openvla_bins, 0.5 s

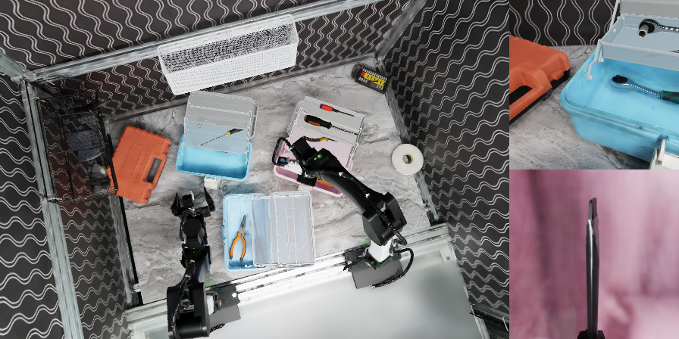R 189 17 1212, -3 16 99, 33 -93 16, 4. L -223 86 1157, -22 -84 50, 97 -22 6, 93. Camera 1246, 0 -17 -98

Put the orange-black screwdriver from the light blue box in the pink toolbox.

128 128 129 128 128 128 0 128 128 128 128 128 128 255
